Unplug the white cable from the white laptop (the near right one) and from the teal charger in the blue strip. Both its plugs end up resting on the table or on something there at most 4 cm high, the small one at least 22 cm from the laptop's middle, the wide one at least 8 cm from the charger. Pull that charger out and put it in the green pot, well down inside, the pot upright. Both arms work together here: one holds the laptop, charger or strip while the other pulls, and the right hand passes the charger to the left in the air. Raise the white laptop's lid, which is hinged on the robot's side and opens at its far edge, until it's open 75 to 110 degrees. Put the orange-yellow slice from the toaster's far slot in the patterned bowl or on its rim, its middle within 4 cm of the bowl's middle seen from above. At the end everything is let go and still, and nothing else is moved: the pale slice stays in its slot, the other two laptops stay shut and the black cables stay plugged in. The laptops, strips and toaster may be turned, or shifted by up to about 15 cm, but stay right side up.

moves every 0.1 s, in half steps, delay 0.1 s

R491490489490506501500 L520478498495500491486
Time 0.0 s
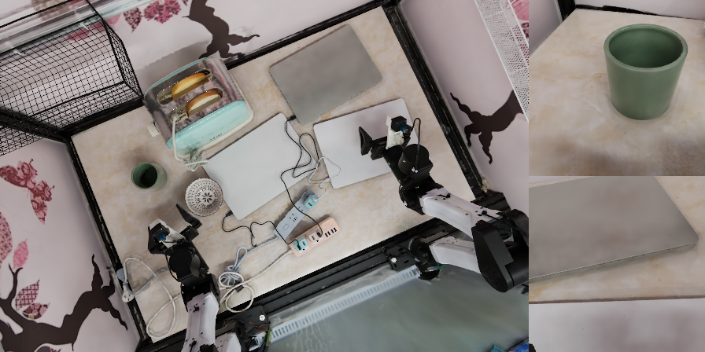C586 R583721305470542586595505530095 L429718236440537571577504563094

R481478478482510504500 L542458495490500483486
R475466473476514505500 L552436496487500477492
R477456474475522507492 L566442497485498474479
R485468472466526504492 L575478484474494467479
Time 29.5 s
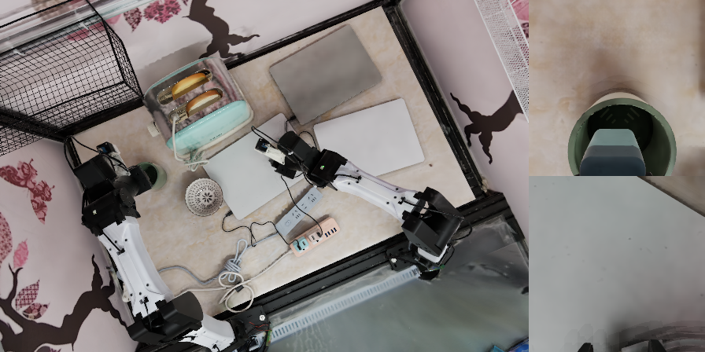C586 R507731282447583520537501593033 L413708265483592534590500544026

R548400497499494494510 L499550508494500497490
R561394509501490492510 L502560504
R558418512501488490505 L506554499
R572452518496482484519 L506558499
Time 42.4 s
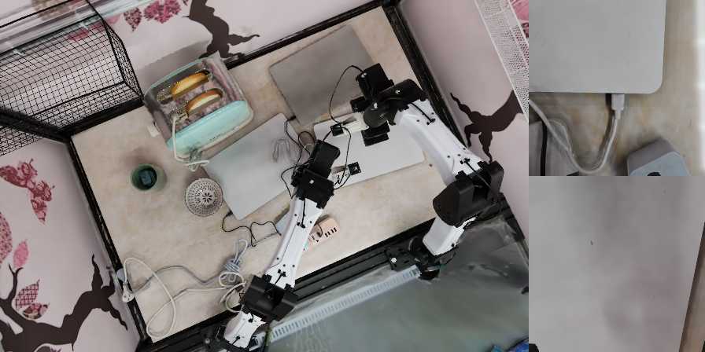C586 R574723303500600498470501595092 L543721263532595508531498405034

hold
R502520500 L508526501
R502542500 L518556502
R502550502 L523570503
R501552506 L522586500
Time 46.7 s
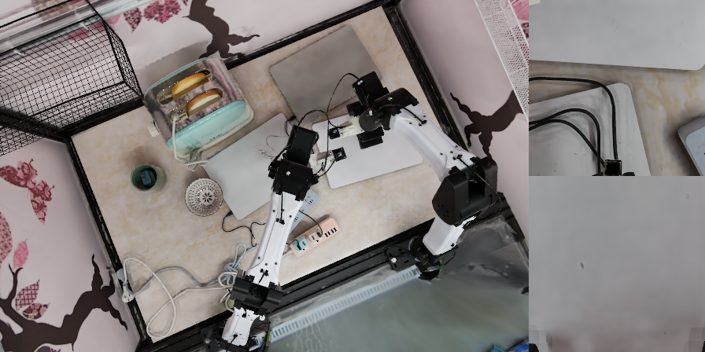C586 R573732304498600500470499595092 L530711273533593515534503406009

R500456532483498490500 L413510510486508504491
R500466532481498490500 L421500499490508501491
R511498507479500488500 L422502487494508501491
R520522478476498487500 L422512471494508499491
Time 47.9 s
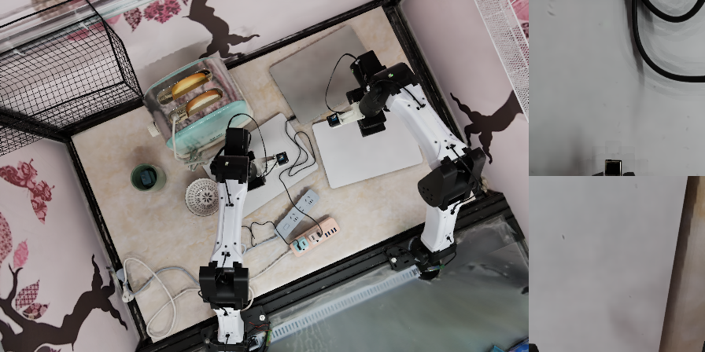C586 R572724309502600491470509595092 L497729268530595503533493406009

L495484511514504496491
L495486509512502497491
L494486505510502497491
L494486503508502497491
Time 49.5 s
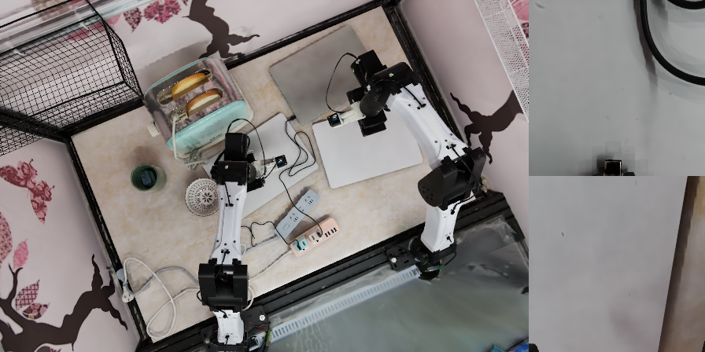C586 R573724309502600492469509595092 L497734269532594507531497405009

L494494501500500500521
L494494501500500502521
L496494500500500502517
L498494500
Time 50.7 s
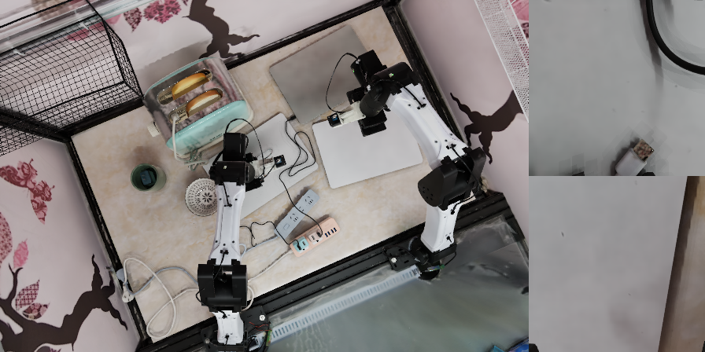C586 R573724309502600492469509595092 L496733269532594508531498405029

L502498500
L504498500
L502498500
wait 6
L494454497
L485408494
L500376486502498496500
L515362476503496494500
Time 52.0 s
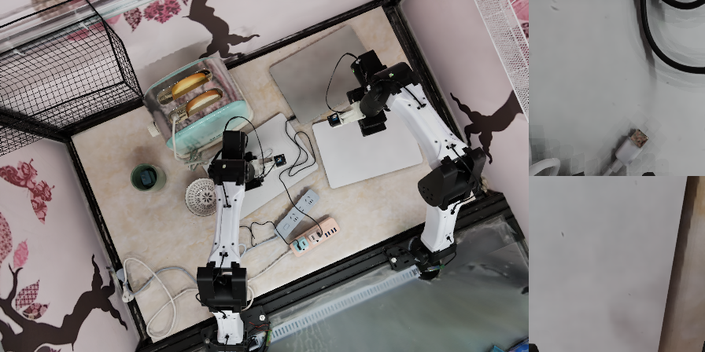C586 R573724309502600492469509595092 L496724270532594510530500405029

L547376456499492490491
L577394449494490487491
L597408447494488485489
L607408450494486485494
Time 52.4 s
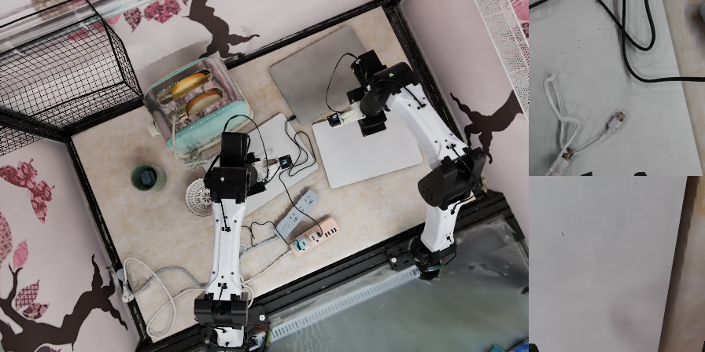C586 R573724309502600492469509595092 L501706266534593514532503405019

L602406454496484484491
L596404459498482484494
L589424464498482484494
L585444468496482486500
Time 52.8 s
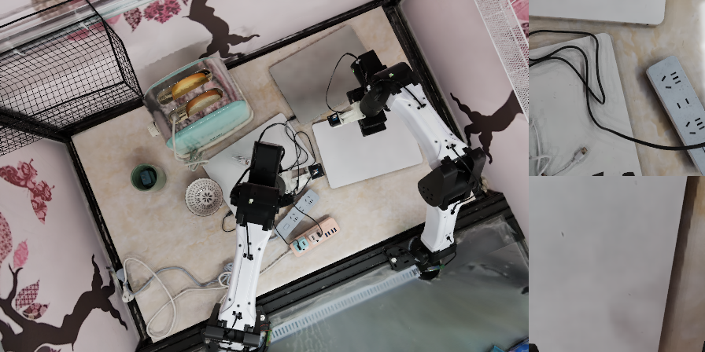C586 R573724309502600492469509595092 L518691259538591517535502406008

L564470479495484489500
L565490489497484490496
L572502494499486490500
L557504502501488492500
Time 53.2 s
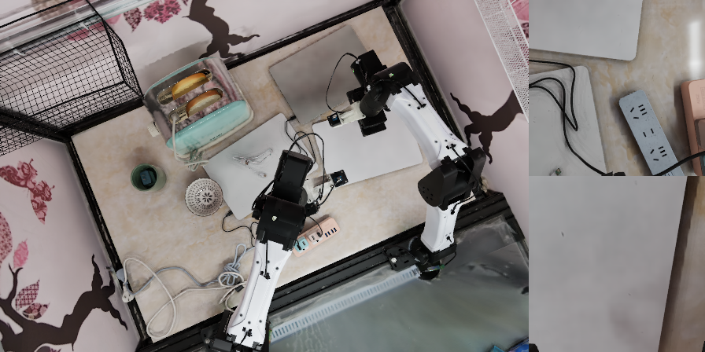C586 R573724309502600492469509595092 L529685254542589517539499408000

L561522507501490494500
L560538513504488496500
L552544516504488496500
L555554520506490497500
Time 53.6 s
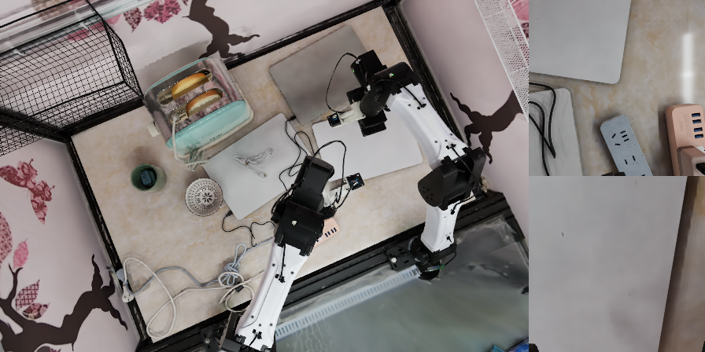C586 R573724309502600492469509595092 L539689252544588517541497409000

L557554526508490495500
L560564529508490497500
L545552527508490497500
L546562529506492497500
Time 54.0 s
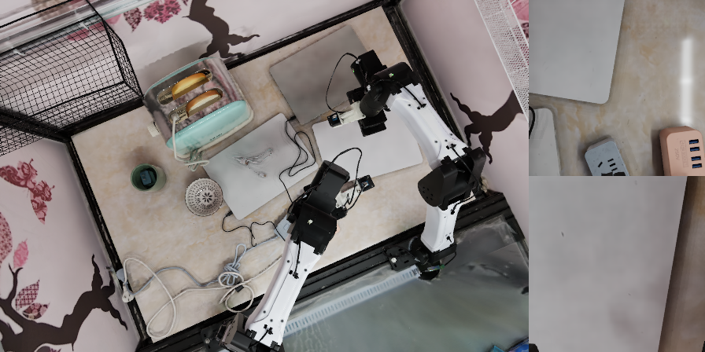C586 R573724309502600492469509595092 L547695252545588518542497409000

L550578531504490500500
L558594532502492500500
L547586527500492500500
L547590525500492500500
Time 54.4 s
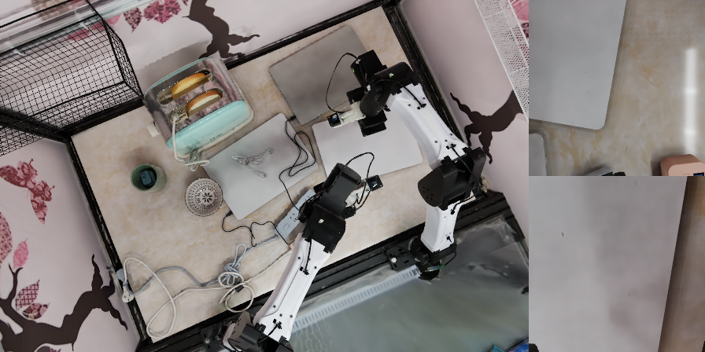C586 R573724309502600492469509595092 L554702253546586520543498410000

L547590527502492500500
L555594528502492500500
L547588523500492502500
L540584520500492502500
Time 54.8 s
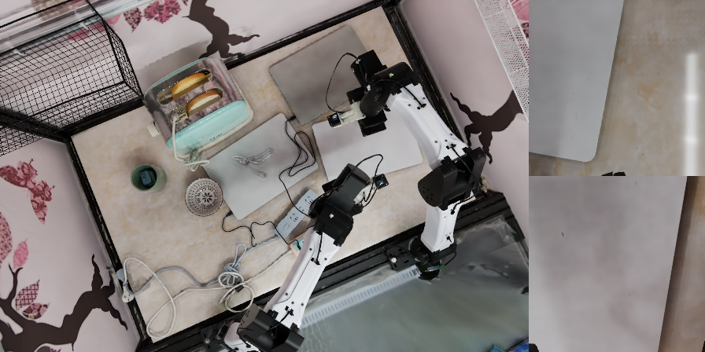C586 R573724309502600492469509595092 L561710254547586521544498410000

L533574520502492502500
L529570521502492502500
L526570517500494502500
L522568514498494502500
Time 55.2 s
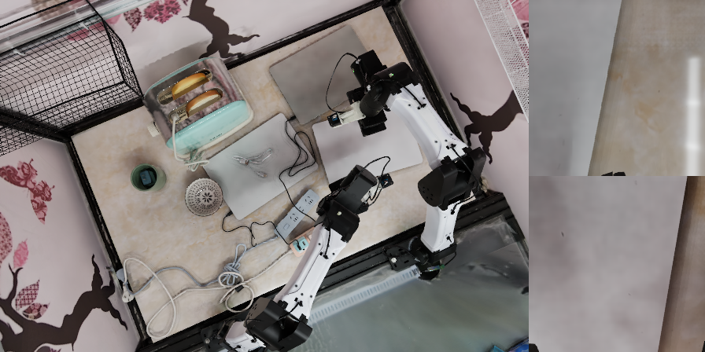C586 R573724309502600492469509595092 L566716255547586522544499410000

L520562514498494502500
L518556514500494502500
L517554512500494502500
L518552514500494502500
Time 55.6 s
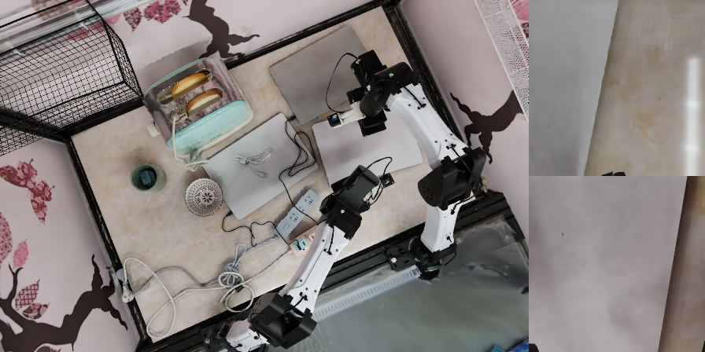C586 R573724309502600492469509595092 L569720256547586522545498411000

L517554512500494502500
L512552513500494502500
L510546513
L505540511
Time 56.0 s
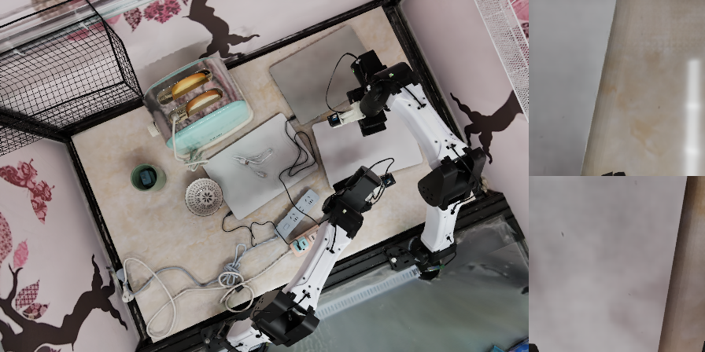C586 R573724309502600492469509595092 L570721256547585522545498411000

L505542509
L503542510498496504500
L503542510498496504500
L503538506
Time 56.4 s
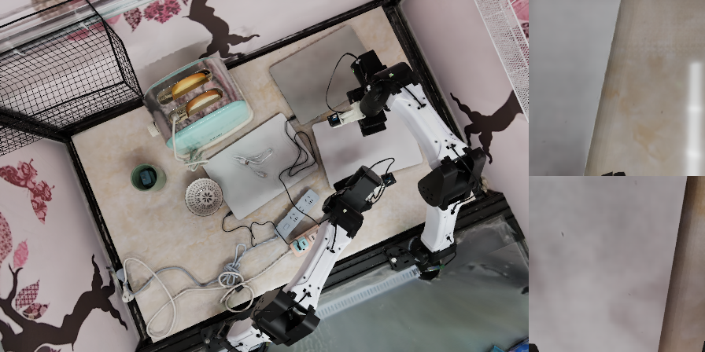C586 R573724309502600492469509595092 L571723257547585523546499411000

L502522504
L502504504
hold
hold
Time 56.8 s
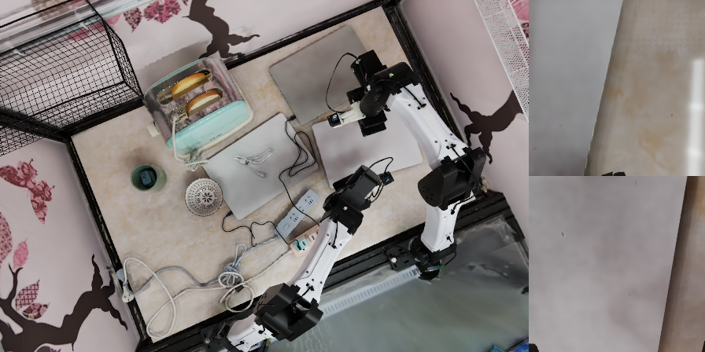C586 R573724309502600492469509595092 L571727257545586523547499412000

hold
hold
R500520502496504498500 L496530498
R502540504490506497500 L494558499500504500500
R502552504487506495500 L492570501
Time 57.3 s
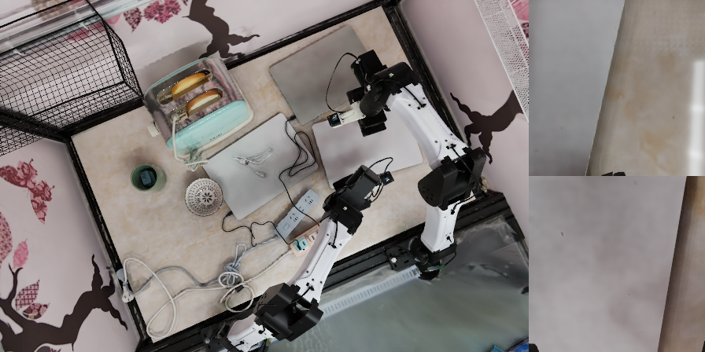C586 R572724309502600492469508595092 L571728257545586523547499412000

R504566498481506494500 L495566509
R505572487477504493500 L496544521
R504566483479502492500 L497526530504506498500
R504548483483502496500 L495526527
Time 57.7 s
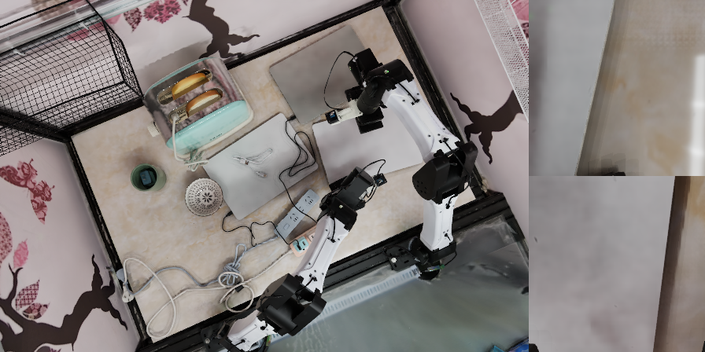C586 R572729311504599489471512595092 L571737257545586522546499411000

R504536483485502496500 L492536521
R502528486488502497500 L491536511
R502528486488502497500 L490536503
R502530484488502497500 L488536499494502505500
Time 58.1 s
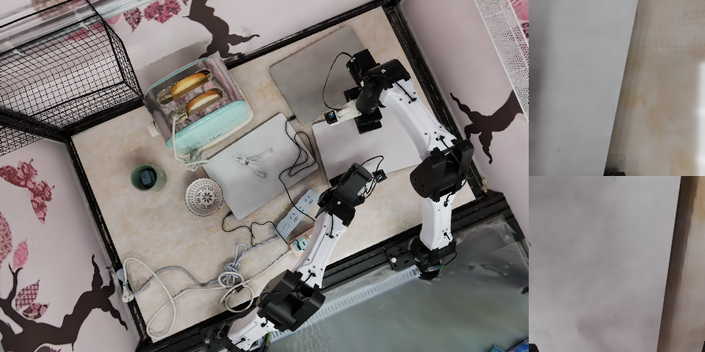C586 R573731311504599488471513595092 L571737260547585524545500411000

R502532484488502497500 L488536499494502505500
R505528477488502497500 L488536499494502505500
R507516473490502499500 L488536499494502505500
R508506467492502499500 L488536499494502505500
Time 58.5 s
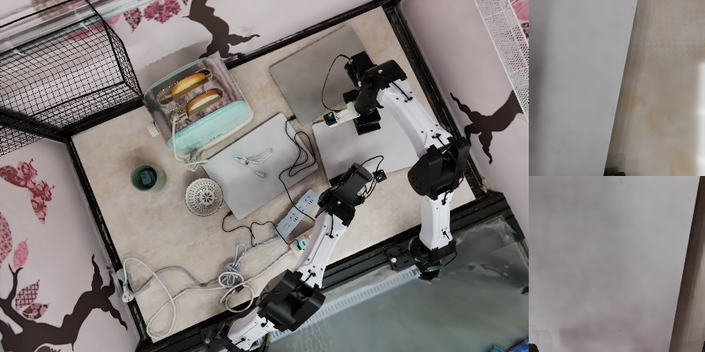C586 R573734310505598483472517594092 L571737260548584524545500411000

R508498467494500499500 L488536499494502505500
R506484467498500500500 L488536499494502505500
R509482459496500500500 L488536499494502505500
R506466463 L486536500494500505500
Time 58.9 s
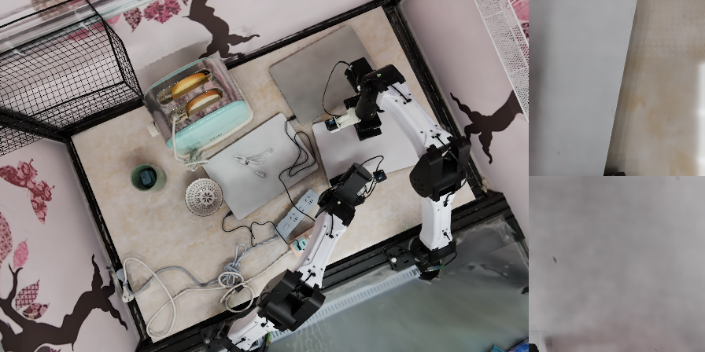C586 R575736306506598480473521594092 L572737261548584524545500411000

R507448459496500500500 L486536500494500505500
R509430459496500500500 L486536500494500505500
R509420457498500500500 L486536500494500505500
R511418456 L486536500495500507500
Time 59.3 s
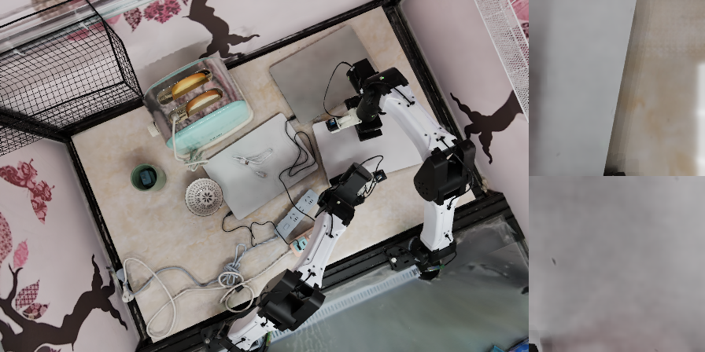C586 R574734306505598483473517595092 L572737261549584524545500410000

R511436456494498499500 L486536500495500507500
R511446458494498497500 L486536500495500507500
R511450458494498497500 L484536498495500507500
R511446458494500497500 L484536498495498507500
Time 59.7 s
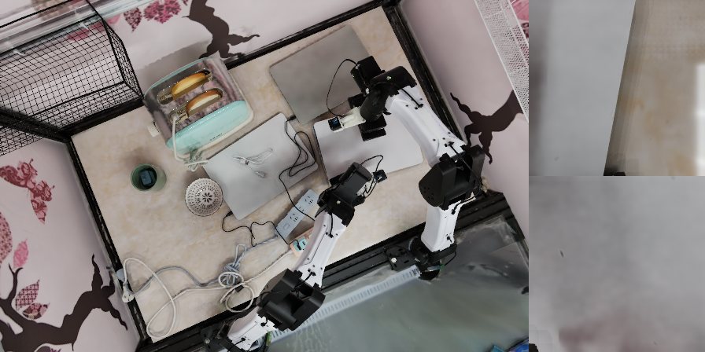C586 R575729305503599486473515595092 L572737261549584524544499410000

R513444458494500497500 L484536498495498507500
R513444458494500497500 L484536498495498507500
R511444458494498497500 L484536498495498507500
R512448460494498497500 L484536498495498507500
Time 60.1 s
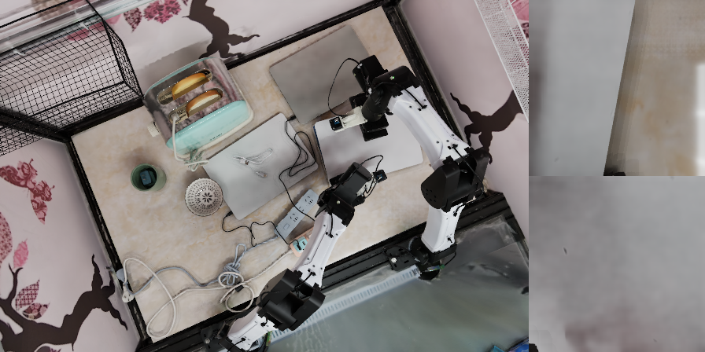C586 R575726305503599487473514595092 L572737261549584524544499410000

R512454460494500497500 L484536498495498509500
R512458462493498495500 L484536498495498509500
R512460462493498495500 L484536498495498507500
R512460462491500495500 L484536498495498507500
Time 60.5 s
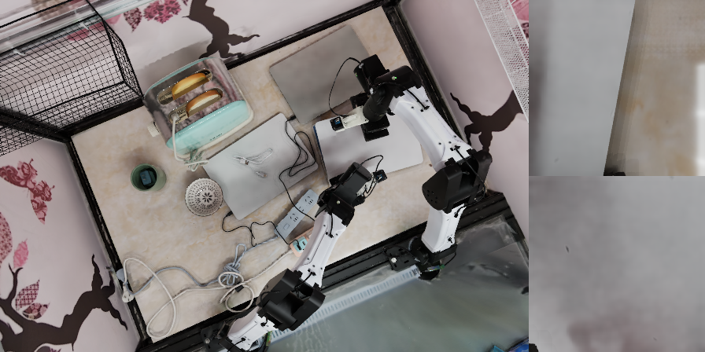C586 R575725305503599487473513595092 L572737261549584524544499410000

R512462462491500495500 L484536498495500507500
R512466464491500495500 L484536498495498507500
R510476467491498495500 L484536498495498507500
R509492471489498495500 L484536498495498509500
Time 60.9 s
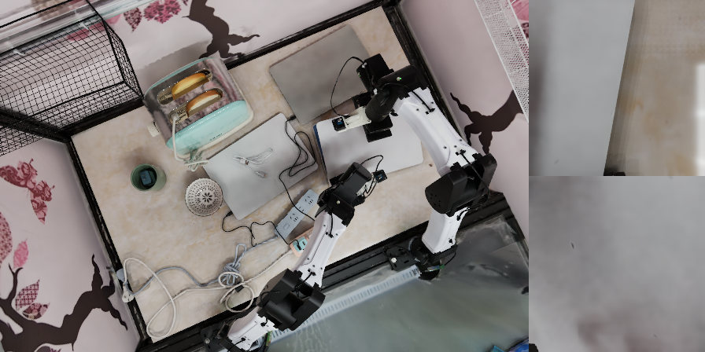C586 R575720303502599488473512596092 L572737261549584523544499410000

R507504475489498495500 L484536498495498509500
R508510479489500495500 L484536498495498509500
R508510479489500495500 L484536498495498507500
R499516506498500498500 L484536498495498507500
R491522531506500501500 L484536498495498507500
R491536531504500500500 L475508491495498507500
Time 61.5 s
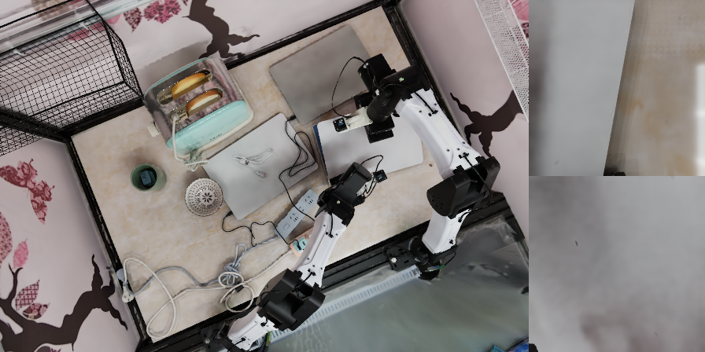C586 R575718303503599489473511596093 L572737261549584523544499410000

R491554531500500500500 L466480486495498507500
R491564531 L460466482495498507500
R496556515498500498500 L451440475495498509500
R500544498494500499500 L447414474497498506500
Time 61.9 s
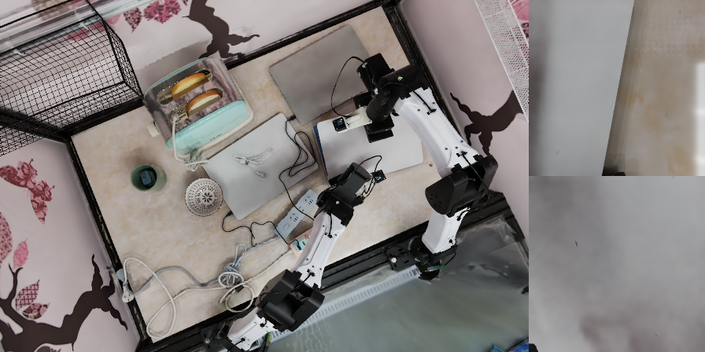C586 R575719303503599488473513595093 L570737260548585523544499410000

R505536487492500499500 L457398477
R509502471496500498500 L454364481508490495500
R515466454500500500500 L445348480511482489500
R519434435504498502500 L431338478512474485500
